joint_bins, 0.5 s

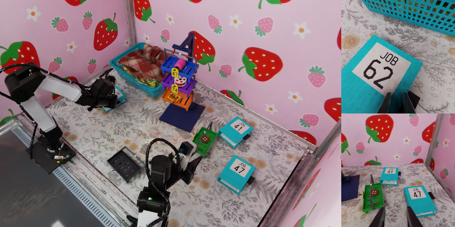R joints 28 24 20 -7 33 6, 252 -273 228, 98 -9 -17, -10 -100 0, 29. L joints -14 84 31 3 -24 -26, 340 293 53, 67 25 -70, 36 -93 1, 17. Camera -173 -534 1025, 49 43 -76, 65 -76 -1

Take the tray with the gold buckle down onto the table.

128 128 128 128 128 128 80 138 101 132 125 169 167 94
